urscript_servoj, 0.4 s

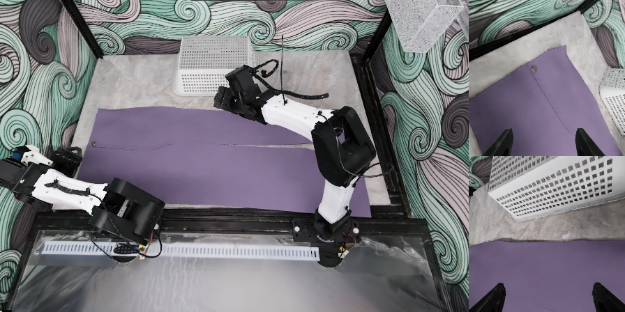R joints 39 104 72 -13 3 47, 389 2 139, 60 41 -69, 3 -87 -50, 82. L joints 73 48 35 -48 44 0, 166 452 151, 77 13 -62, 59 -54 61, 60. Camera -183 -49 862, 46 3 -89, 2 -100 -2
servoj([0.6888, 1.8098, 1.2649, -0.2320, 0.0505, 0.8142]) # right
rq_move(31) # right
servoj([1.2805, 0.8321, 0.6109, -0.8380, 0.7676, 0.0047]) # left
rq_move(89) # left

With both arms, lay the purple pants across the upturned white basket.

servoj([0.5893, 1.6744, 1.1200, -0.3745, -0.0554, 0.7185]) # right
rq_move(42) # right
rq_move(90) # left
